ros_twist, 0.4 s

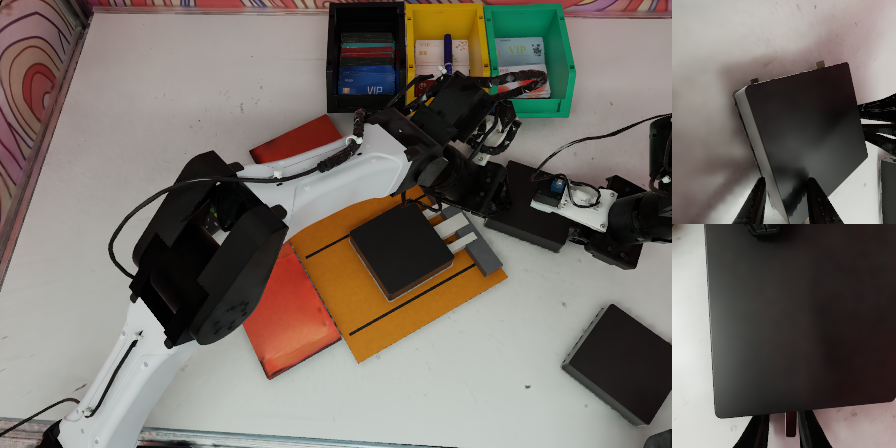R 321 -288 18, 28 25 -93, 91 -37 17, 22. L 358 -176 34, 4 -66 -75, -57 -63 52, 27. Camera 18 3 696, 42 6 -91, 2 -100 -5

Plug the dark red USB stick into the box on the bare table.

right_twist: {linear: {x: -0.016, y: -0.026, z: 0.039}, angular: {x: -0.01, y: -0.01, z: 0.01}}
right_gripper: {position: 0.022}
left_twist: {linear: {x: 0.000, y: 0.000, z: 0.000}, angular: {x: 0.00, y: 0.00, z: 0.00}}
left_gripper: {position: 0.027}
